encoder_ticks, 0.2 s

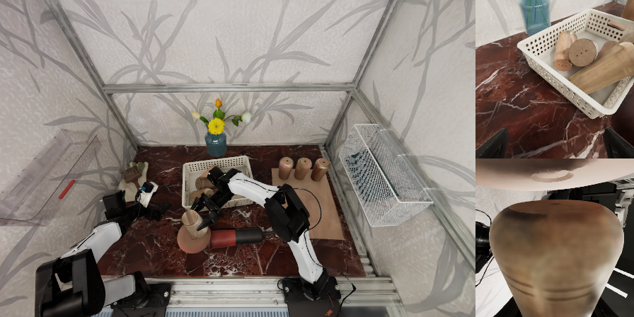R joints 43 124 98 -59 -85 96, 193 104 208, -67 74 -9, -74 -67 1, 59. L joints 17 75 30 1 46 33, 329 274 127, 69 -55 -48, -62 -78 1, 95. Camera -91 -45 878, 64 -1 -76, -4 -100 -1
2538,3456,3160,1376,1084,3141,59,2236,2902,2394,2063,2566,2428,95

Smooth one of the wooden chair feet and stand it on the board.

2539,3483,3140,1416,1086,3136,19,2236,2902,2394,2063,2566,2428,95
